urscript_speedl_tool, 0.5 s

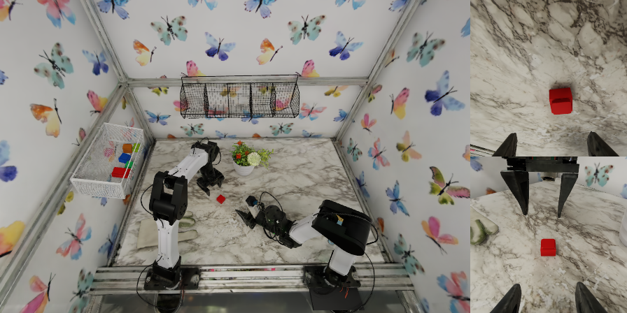R 28 807 371, -75 28 60, 62 0 78, 53. L -102 808 460, 13 98 -15, 72 1 70, 60. Camera 897, 0 78 63, 100 0 0

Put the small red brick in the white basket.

speedl(in_tool([0.000, 0.000, 0.000, 0.00, 0.00, 0.00]), a=5) # right
rq_move(104) # right
speedl(in_tool([-0.001, 0.000, 0.034, 0.02, -0.01, -0.02]), a=5) # left
rq_move(86) # left
